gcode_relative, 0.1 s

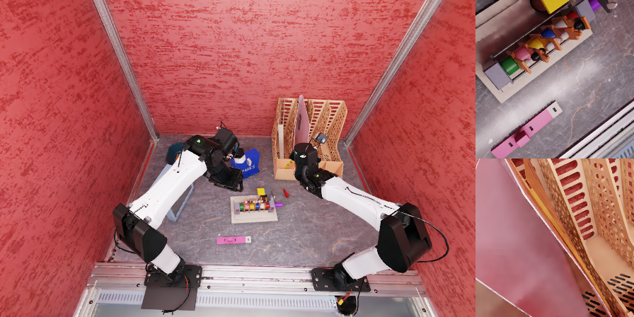R 434 -193 262, 92 -29 -26, -37 -88 -32, 19. L 238 88 255, 4 -43 -90, -45 -82 36, 36. Camera -135 86 872, 63 0 -77, 2 -100 2

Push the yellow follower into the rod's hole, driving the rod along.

T1 G91 G1 X-6.3 Y7.0 Z2.3 A-3.3 B-1.4 C1.5 S4.9
